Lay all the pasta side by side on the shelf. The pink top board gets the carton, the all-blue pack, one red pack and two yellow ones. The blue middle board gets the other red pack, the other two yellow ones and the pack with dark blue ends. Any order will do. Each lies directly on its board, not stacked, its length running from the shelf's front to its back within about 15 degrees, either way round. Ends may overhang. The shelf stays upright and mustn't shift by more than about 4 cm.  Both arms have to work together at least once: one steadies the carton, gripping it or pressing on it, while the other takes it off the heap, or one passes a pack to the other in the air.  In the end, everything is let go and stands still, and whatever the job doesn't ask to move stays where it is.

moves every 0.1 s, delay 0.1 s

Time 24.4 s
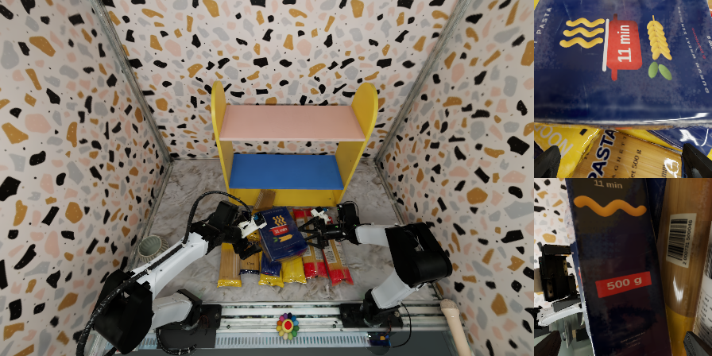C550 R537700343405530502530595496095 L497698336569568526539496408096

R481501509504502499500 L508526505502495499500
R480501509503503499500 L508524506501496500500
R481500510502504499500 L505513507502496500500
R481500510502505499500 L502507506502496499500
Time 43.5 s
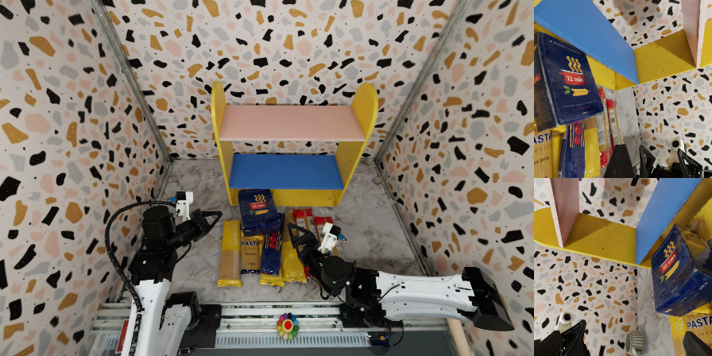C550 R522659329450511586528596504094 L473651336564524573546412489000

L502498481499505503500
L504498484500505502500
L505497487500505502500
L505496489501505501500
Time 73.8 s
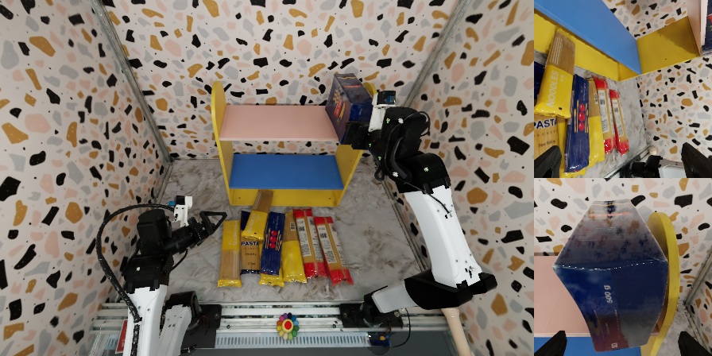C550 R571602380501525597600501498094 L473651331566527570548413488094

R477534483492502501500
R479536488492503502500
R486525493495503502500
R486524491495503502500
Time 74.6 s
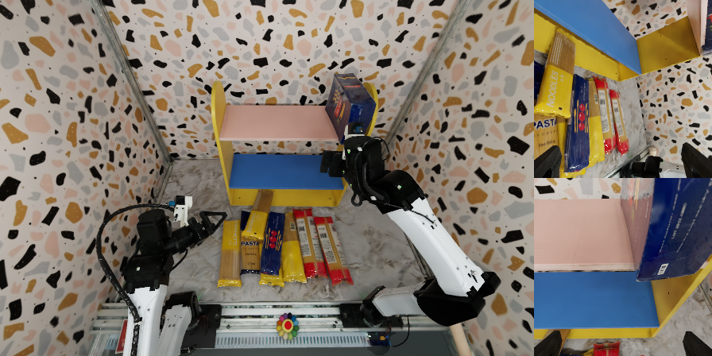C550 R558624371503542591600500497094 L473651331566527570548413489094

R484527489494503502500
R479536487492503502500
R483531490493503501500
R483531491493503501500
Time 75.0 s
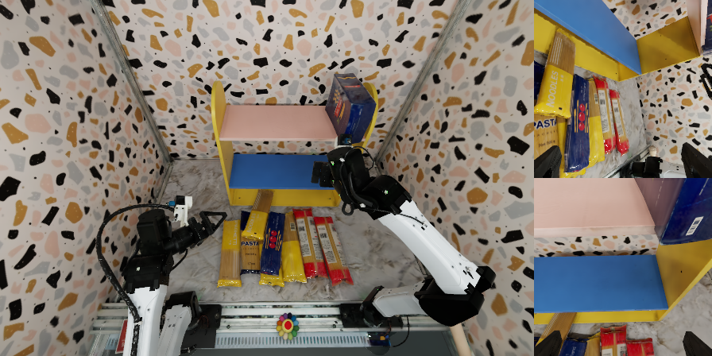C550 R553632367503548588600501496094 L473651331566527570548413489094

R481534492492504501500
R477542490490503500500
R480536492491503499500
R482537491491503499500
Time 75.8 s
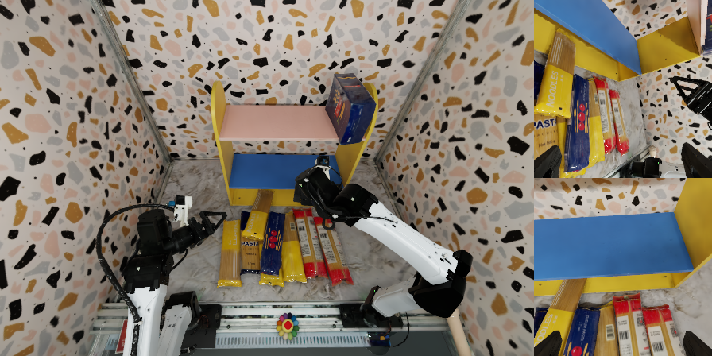C550 R541651360505562578600502492094 L473651331566527570548413489094

R481538488491503499500
R478543486490502499500
R481537489491502498500
R482539487490502499500
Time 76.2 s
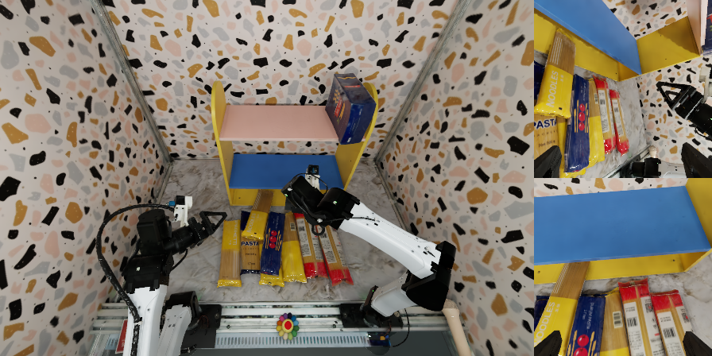C550 R536661357507568573599501490094 L473651331566527570548413489094

R480540486490501500500
R476545483488501500500
R480540485489500499500
R479540485489501499500
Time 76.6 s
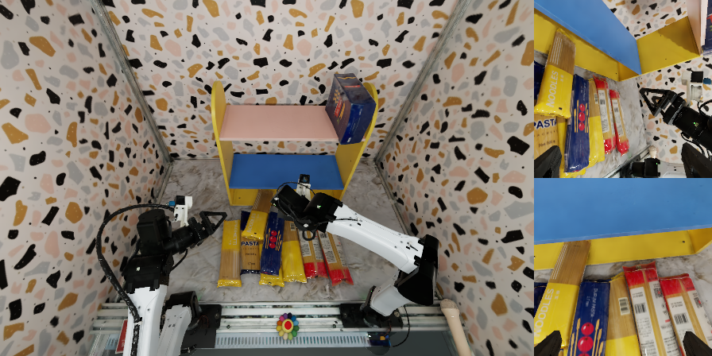C550 R530671353507574567599501488094 L473651331566527570548413489094

R480541483489501499500
R477545481488501499500
R481540483489500498500
R481541484489501498500
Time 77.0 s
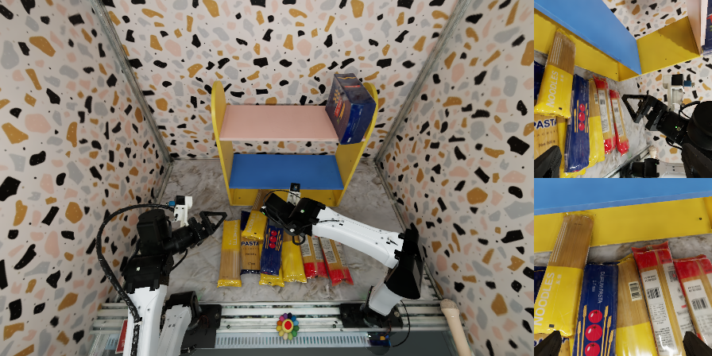C550 R524681350508579561599500487094 L473651331566527570548413489094

R482539484490501499500
R481539483490501499500
R481536484491500499500
R486528487492500499500
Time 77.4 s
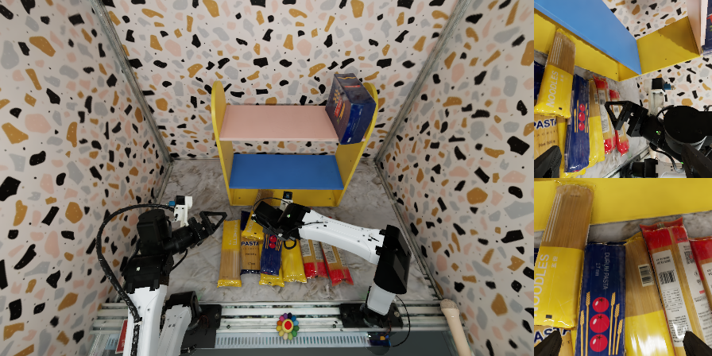C550 R519690346509584554599498486094 L473651331566527570548413489094

R489524489493500499500
R490521490494500499500
R490519490495500499500
R490518490495499499500
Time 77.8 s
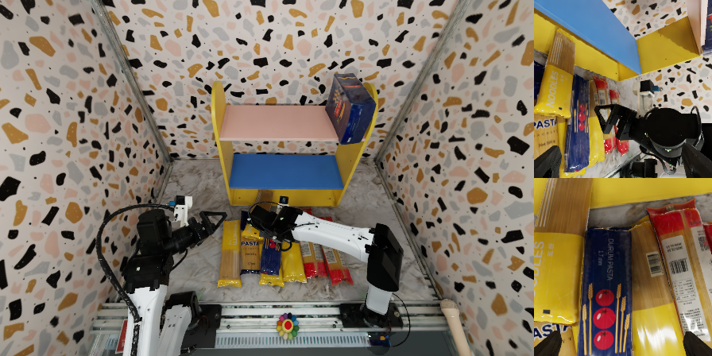C550 R517695345509586550599498485094 L473651331566527570548413489094

R490517490495499499500
R491516491495499499500
R492516491495499498500
R491516491496499498500
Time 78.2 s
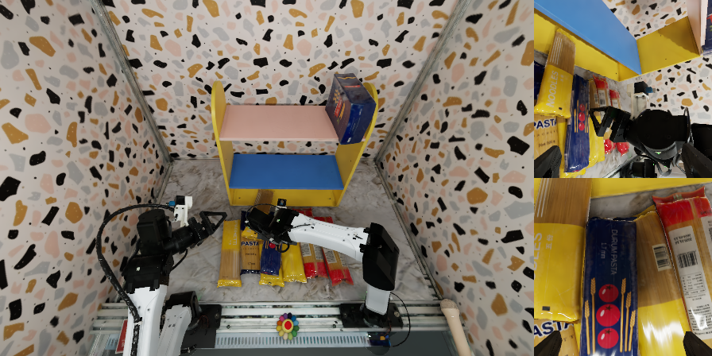C550 R515698343509587548599498484094 L473651331566527570548413489094

R492513492497499499500
R493509493497499499500
R495507494
R496507494497499498500
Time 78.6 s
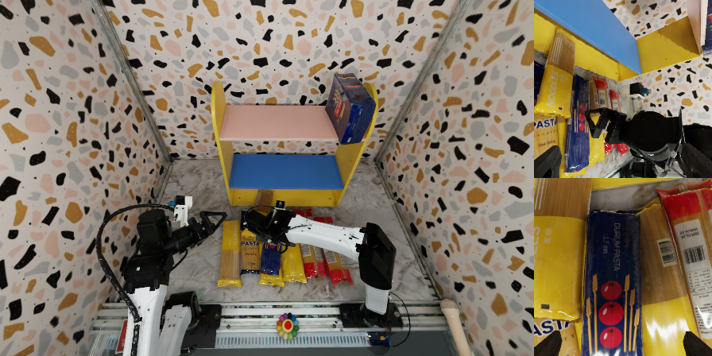C550 R514699343509588547599499484094 L473651331566527570548413489094

R497507494498499498500
R497507495498499498500
R498506495498499498500
R499503497
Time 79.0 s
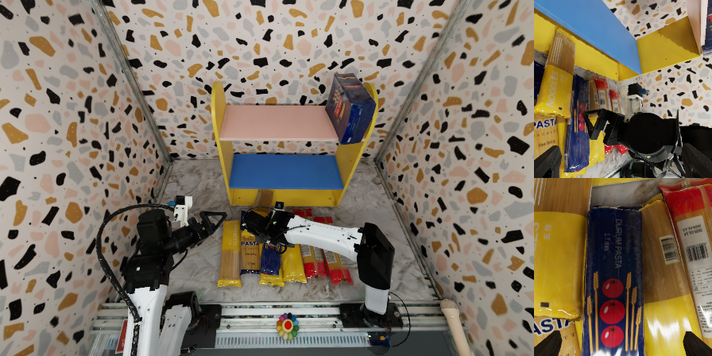C550 R513701342509588546599498485094 L473651331566527570548413489094

hold
hold
hold
hold
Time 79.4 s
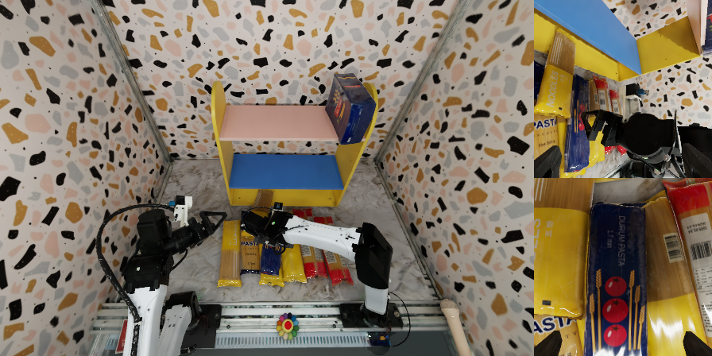C550 R513701342509588546599498485094 L473651331566527570548413489094

hold
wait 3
R499511502
R499521504
R500532505
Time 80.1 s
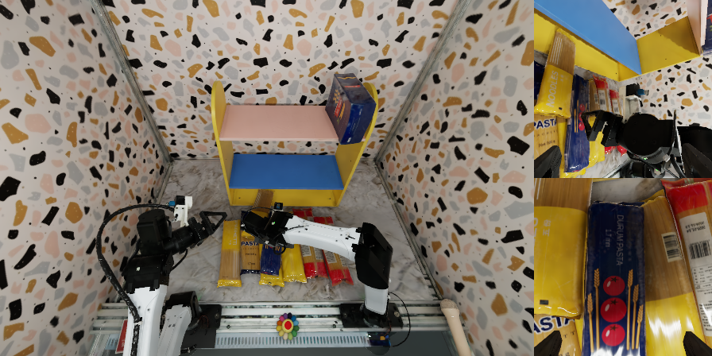C550 R513702342509588546599497485094 L473651331566527570548413489094

R501539506
R500537508
R498531509
R499527509
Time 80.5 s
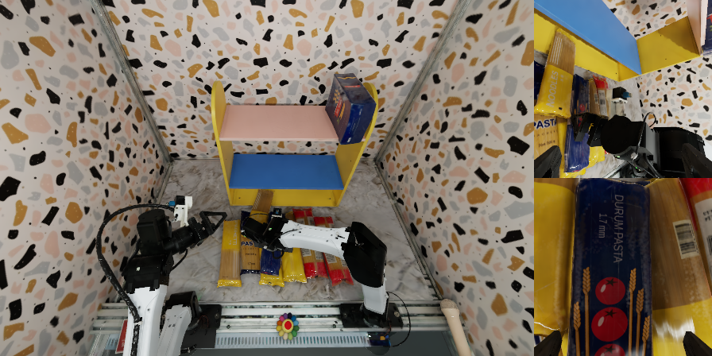C550 R513712342511589545599496485094 L473651331566527570548413489094

R501525509
R503522508
R505520508500499499500
R507519506
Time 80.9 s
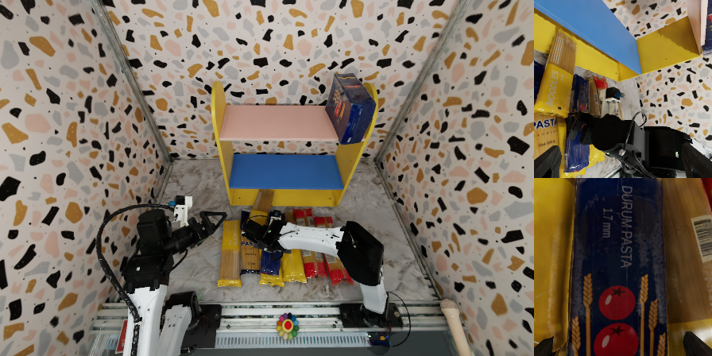C550 R511715343508588546599499485094 L473651331566527570548413489094

R509518505498499497500
R510518503498499496460
R510518503498500496460
R509517502498500496460
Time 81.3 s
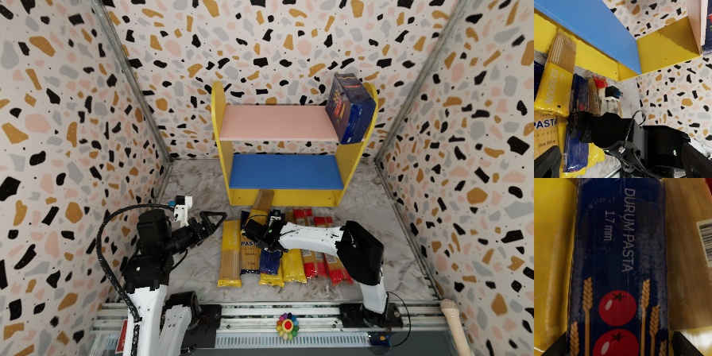C550 R511716344508588547599499485074 L473651331566527570548413489094

R509516502498500496460
R509516502498500496460
R509516502498500496460
R509516501498500496490
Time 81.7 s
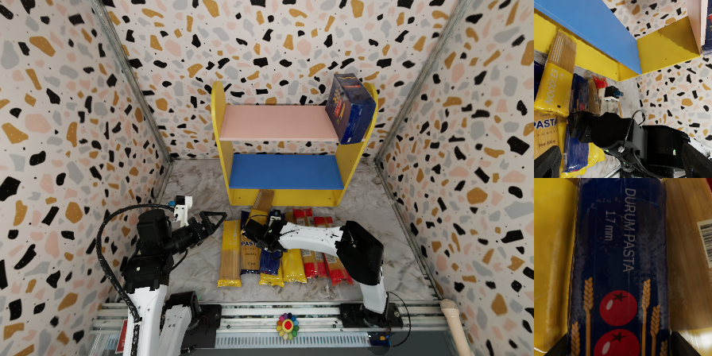C550 R511716344507588547599499485073 L473651331566527570548413489094

R509516502498500496490
R509516502498500496490
R509516502498500496490
R509516501498500496490
R508504500498500497490
R506493499498500497490
R507478498499500498490
R506463497
R505458497
R508447499505501504490
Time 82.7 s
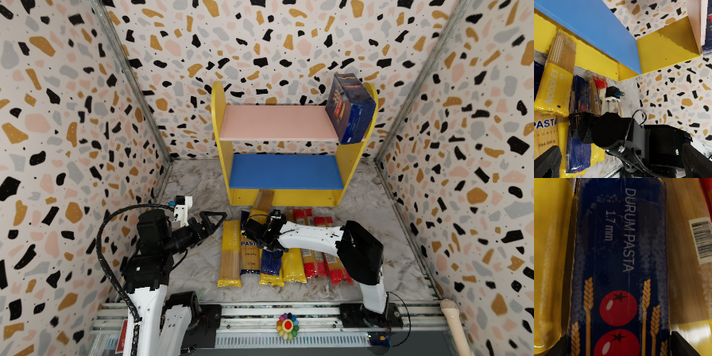C550 R513714342512590543599494486073 L473651331566527570548413489094

R512437502510502509490
R514427504514503513490
R519423505516504515490 L508495502504500499500
R521426506517505515490 L517490503507499499500
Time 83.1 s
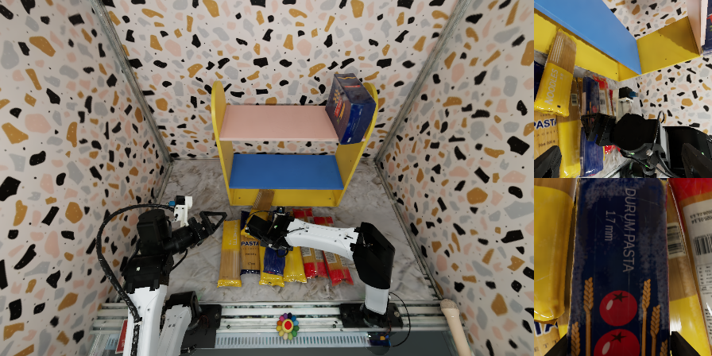C550 R517702340506589545599500485073 L474651331567527570548413488094

R523431507518506514490 L523485506509497498500
R518446509516505510490 L512484510508493498500
R518445511517506511490 L512479516511488497500
R519442511518506512490 L516476519513486497500
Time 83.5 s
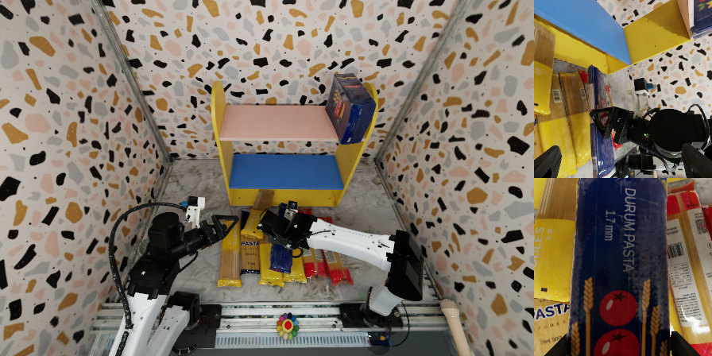C550 R521691339500586551598509484073 L483649329570522568547414481094

R523435511519507514490 L527471517516487496500
R518440512518507513490 L513473520514485496500
R519438512519507514490 L511471525514482495500
R520439512519507514490 L514470525515481494500
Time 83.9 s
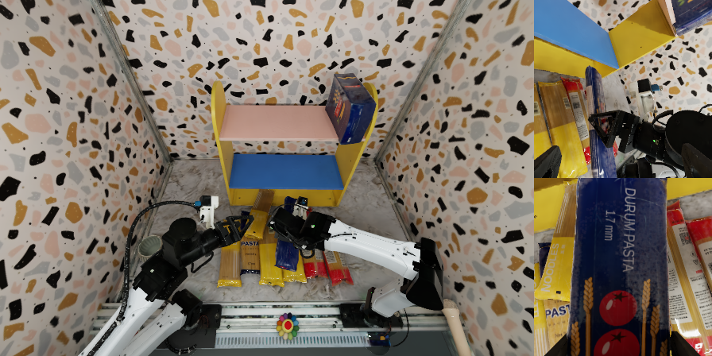C550 R526681339495582557597518483073 L493645330569514571547416472094

R523434510520508515490 L526467519517485494500
R519441511518507513490 L516472518514486494500
R520438511519508514490 L512469518516483492500
R521436511519508515490 L515467514518483492500
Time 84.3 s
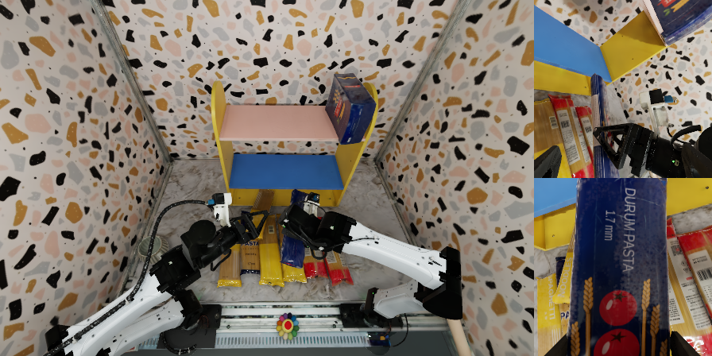C550 R531672339491577563595525483073 L503641332565506576548419465094

R523429511521508517490 L526465508519484491500
R519434511520508517490 L516471510515486493500
R520430511521508517490 L510470504515484492500
R520428511521508518490 L509468496516483491500
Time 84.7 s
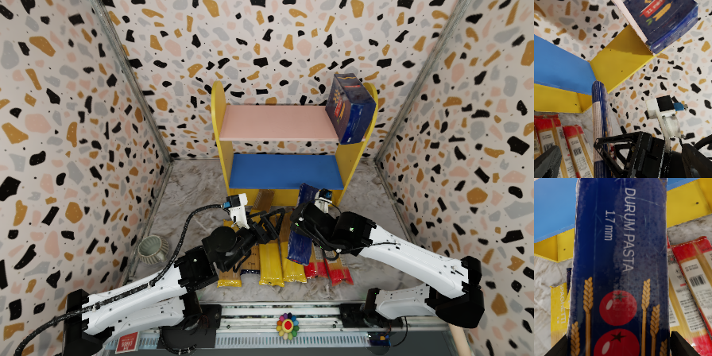C550 R536663339488572568593532482072 L515638333560496580550424459094

R522421511522508519490 L517463486518484489500
R519427511521508518490 L508473494513486492500
R514437511519507516490 L494479503508486493500
R516436509519507516490 L493477497509486493500
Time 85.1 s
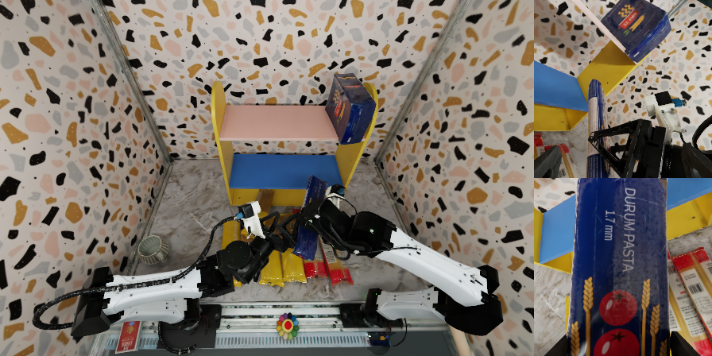C550 R540654339485566574590540482072 L523633328555482582549428451095

R520430509520507517490 L504473486511487492500
R525418508523508520490 L516476477513488494500
R522422508522507520490 L508481486510488495500
R518434507520507517490 L494478497506489493500
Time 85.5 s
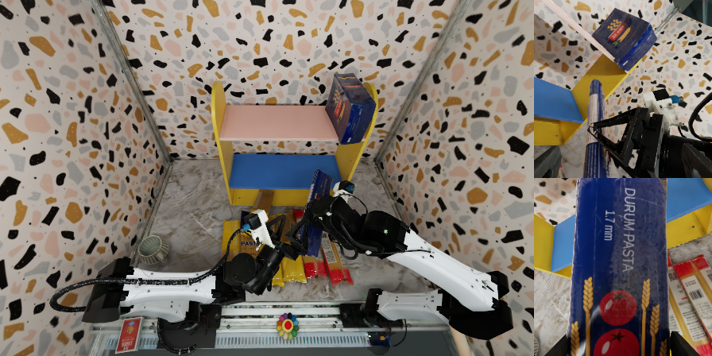C550 R543646340483560578587546483072 L530631320550473582552433446095

R518437507519507516490 L498477498506489491500
R519433507519507517490 L512482492507490492500
R518433507519507517490 L516488491506493494500
R516437506518506517490 L516495495504494495500
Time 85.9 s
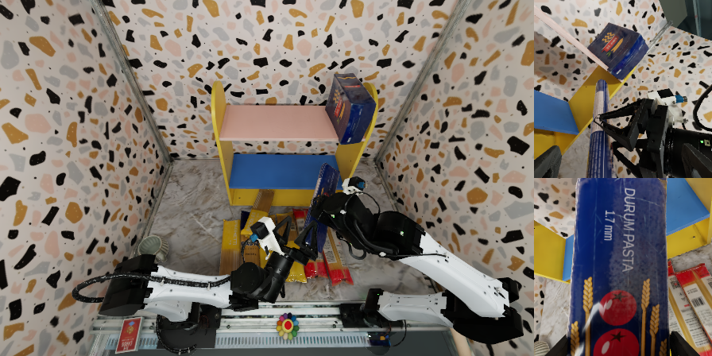C550 R545640340483557580585550483072 L535631318544466583553436445095

R514445505517506516490 L509493501502495493500
R511452505515505514490 L512495503501496493500
R510453505515505514490 L512499502501497496500
R510453505515505514490 L511500502500498497500
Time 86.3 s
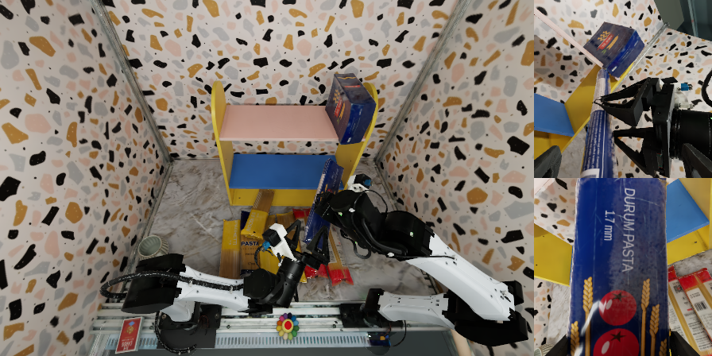C550 R546638340482555581585551484072 L539632318541462583553435445095

R510453505515505514490 L509498502500498497500
R508456505514505514490 L509498502500498497500
R504463506512505513490 L508499502
R498476507508503510490 L508500502
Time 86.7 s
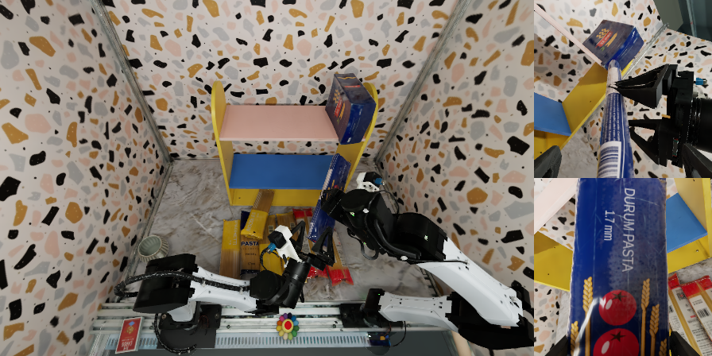C550 R551629340482546587580558486072 L542633318540461583552435445095

R492488507505501506490 L508500502
R490495505502499504490 L508500502
R491498503501499503490 L507499502
R493501502 L505498502
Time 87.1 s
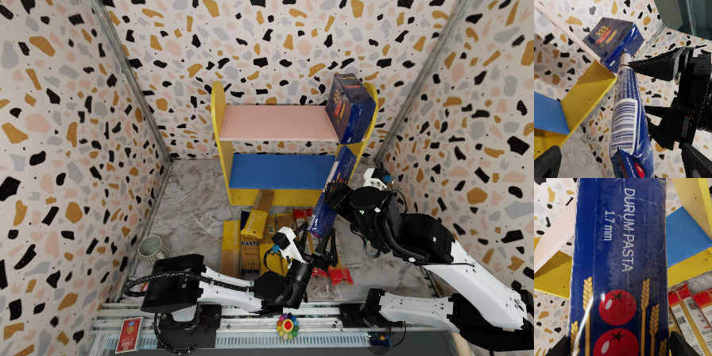C550 R550626342481541589577563487072 L544635319540461583552434445095

R495502501 L503496502
R497503500 L502496502
R498503499 L502497502
R498504499 L502497502
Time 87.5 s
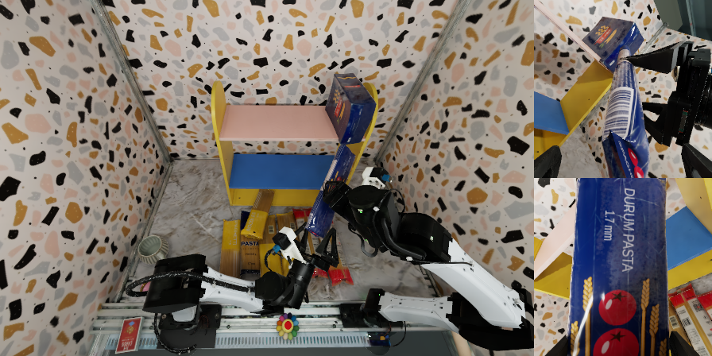C550 R549625342481541589576563488072 L544634319539461583551434445095

R499504499 L502498502
R499504499
R499504499
R499504499
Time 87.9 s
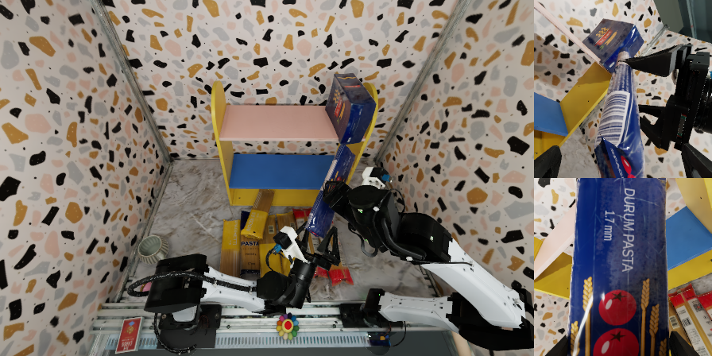C550 R549625342481541589576563488072 L545633319538461584551433446095

R499503499
R499502499
hold
hold
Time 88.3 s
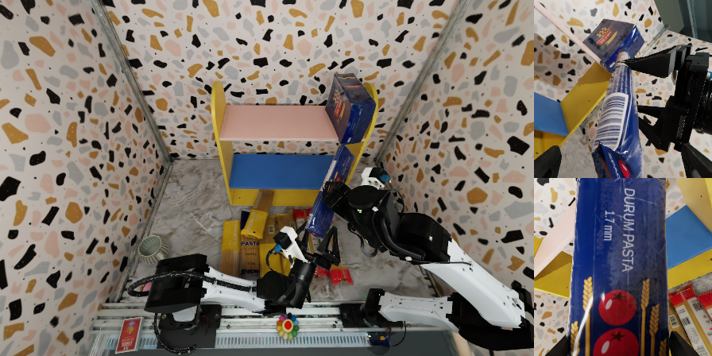C550 R549626342480541589576563488072 L545633319538461584551433446095

L506497509
L511493519
L510494517500501500460
L508497510500502501460
L507502500500504501460
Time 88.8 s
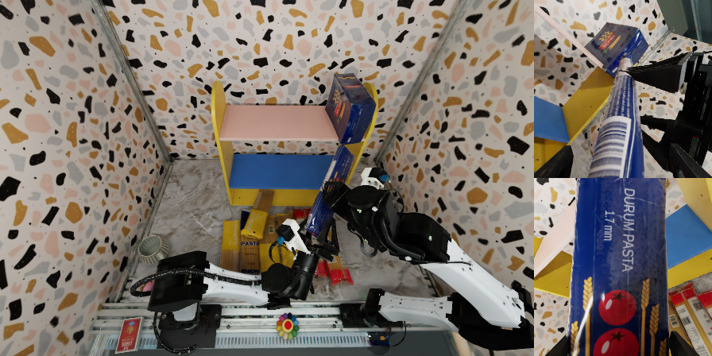C550 R549626342480541589576563487072 L546632324535462586554433448056

L506501498500504500460
L504499497501504499460
L504498497501504499474
L504497497501504499480
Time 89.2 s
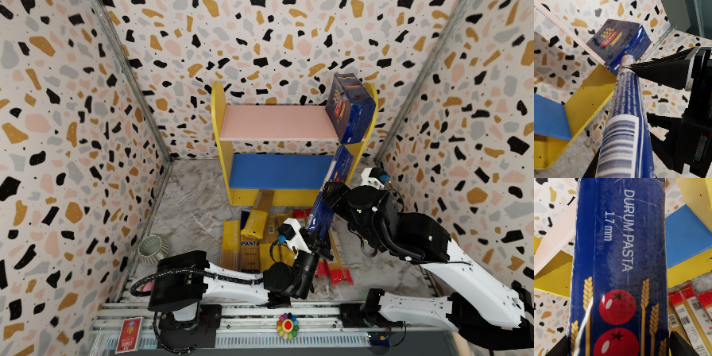C550 R549626342481542589577563487072 L547633324536463586554433449021

L504497497502504499480
L503497497502503500481
R499499500500499500524 L503497497502503500490
R499499500500499500524 L502497497502503500490
